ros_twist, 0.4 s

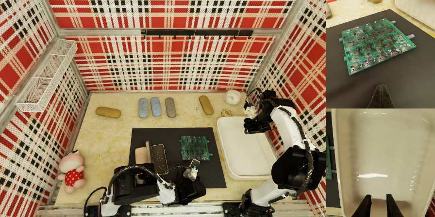R 314 -360 174, 16 2 -99, 9 -100 0, 19. L 185 -81 30, 81 -37 -45, -45 -89 -8, 1. Camera -128 80 895, 64 -3 -77, -2 -100 1

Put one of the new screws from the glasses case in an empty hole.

right_twist: {linear: {x: 0.000, y: 0.000, z: 0.000}, angular: {x: 0.00, y: 0.00, z: 0.00}}
right_gripper: {position: 0.020}
left_twist: {linear: {x: 0.000, y: -0.001, z: -0.031}, angular: {x: 0.01, y: 0.00, z: 0.00}}
left_gripper: {position: 0.000}
